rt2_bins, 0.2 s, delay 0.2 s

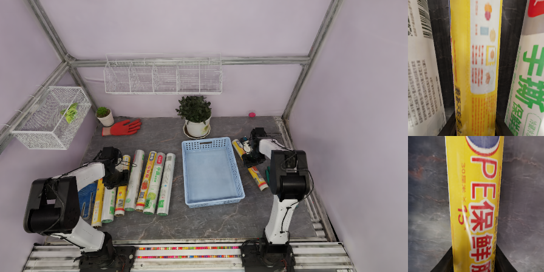R 406 -297 19, 21 9 -97, 36 -93 0, 39. L 306 324 24, 23 3 -97, 14 -99 0, 38. Camera -114 -61 879, 63 -1 -77, -1 -100 0

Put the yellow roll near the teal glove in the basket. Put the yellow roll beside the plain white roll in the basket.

0 128 132 166 128 129 128 255 132 109 158 128 126 127 255
